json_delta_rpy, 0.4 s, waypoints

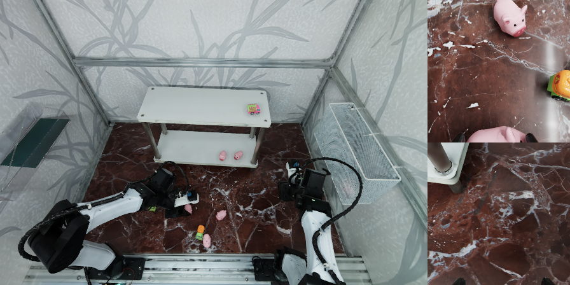R 278 -345 139, 69 6 -72, 8 -100 0, 53. L 205 54 61, 3 -63 -77, -100 -7 2, 43. Camera -110 -52 894, 62 0 -78, 1 -100 0

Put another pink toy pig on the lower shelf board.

{"right": {"position": {"x": 0.0, "y": 0.0, "z": 0.1}, "rotation": {"roll": 0.0, "pitch": -0.1, "yaw": 0.1}, "grip": 0.59}, "left": {"position": {"x": 94.0, "y": 53.2, "z": 58.5}, "rotation": {"roll": 1.0, "pitch": -0.9, "yaw": 47.8}, "grip": 0.42}}
